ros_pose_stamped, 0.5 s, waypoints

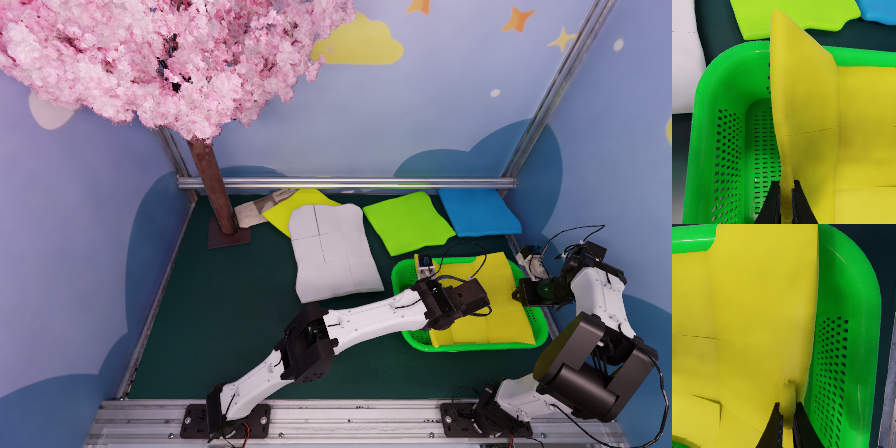R 264 -433 118, 34 16 -93, 6 -99 -15, 9. L 254 -184 129, 61 -15 -78, 1 -98 19, 9. Camera -120 54 879, 64 -1 -77, 0 -100 1
right_pose: {position: {x: 0.2640, y: -0.4328, z: 0.1180}, orientation: {x: -0.981, y: -0.019, z: -0.177, w: 0.079}}
right_gripper: {position: 0.0091}
left_pose: {position: {x: 0.2539, y: -0.1844, z: 0.1288}, orientation: {x: 0.943, y: 0.032, z: 0.318, w: 0.089}}
left_gripper: {position: 0.0091}

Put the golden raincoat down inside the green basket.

right_pose: {position: {x: 0.2997, y: -0.4440, z: 0.0713}, orientation: {x: -0.978, y: -0.045, z: -0.203, w: -0.005}}
right_gripper: {position: 0.0000}
left_pose: {position: {x: 0.2688, y: -0.1729, z: 0.0610}, orientation: {x: 0.953, y: 0.039, z: 0.299, w: 0.023}}
left_gripper: {position: 0.0000}
